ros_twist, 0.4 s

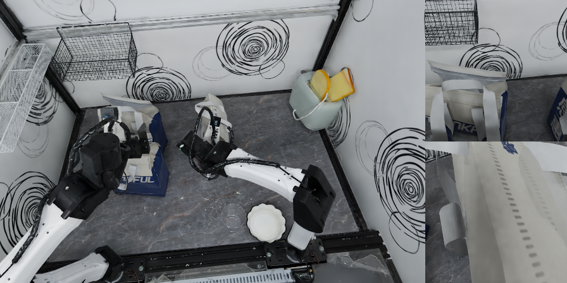R 340 -48 208, 75 -6 -65, -24 -95 -19, 60. L 301 175 393, 96 -7 -26, -8 -100 -2, 89. Camera -138 -33 940, 56 -3 -83, -10 -100 -2

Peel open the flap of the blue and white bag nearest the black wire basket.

right_twist: {linear: {x: -0.108, y: -0.027, z: 0.032}, angular: {x: 0.07, y: -0.06, z: 0.03}}
right_gripper: {position: 0.060}
left_twist: {linear: {x: 0.000, y: 0.000, z: 0.000}, angular: {x: 0.00, y: 0.00, z: 0.00}}
left_gripper: {position: 0.089}
